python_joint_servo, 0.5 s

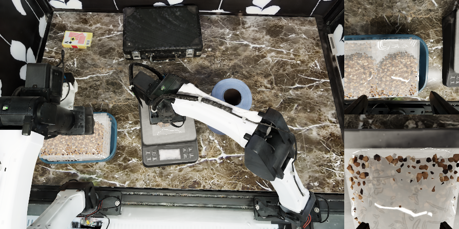R joints 57 130 112 -68 8 48, 272 73 67, 16 1 -99, 14 -99 1, 59. L joints 2 61 65 -79 0 -2, 196 309 195, 24 1 -97, 6 -100 1, 75. Camera -1 53 821, 35 0 -94, 3 -100 1
right.servo_j([0.999, 2.268, 1.960, -1.182, 0.131, 0.830])
right.gripper.move(0.059)
left.servo_j([0.029, 1.066, 1.141, -1.380, -0.006, -0.033])
left.gripper.move(0.075)

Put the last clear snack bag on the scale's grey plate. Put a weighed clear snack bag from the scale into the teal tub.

right.servo_j([0.998, 2.263, 2.026, -1.331, 0.130, 0.830])
right.gripper.move(0.095)
left.servo_j([0.029, 1.063, 1.141, -1.380, -0.006, -0.034])
